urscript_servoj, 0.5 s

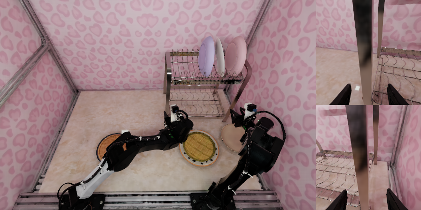R joints -42 108 47 52 -53 -5, 423 -501 157, 97 21 -9, 21 -98 -3, 57. L joints -61 142 108 17 -74 -16, 425 -122 147, 96 25 -9, 25 -97 -1, 56. Camera -130 -52 873, 64 0 -77, -1 -100 -1
servoj([-0.7361, 1.8785, 0.8271, 0.9154, -0.9313, -0.0808]) # right
rq_move(101) # right
servoj([-1.0657, 2.4836, 1.8851, 0.2975, -1.2975, -0.2862]) # left
rq_move(102) # left

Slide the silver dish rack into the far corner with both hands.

servoj([-0.7567, 1.8427, 0.7988, 0.9054, -0.9656, -0.1030]) # right
rq_move(100) # right
servoj([-1.0863, 2.4438, 1.8591, 0.2509, -1.3263, -0.3301]) # left
rq_move(100) # left
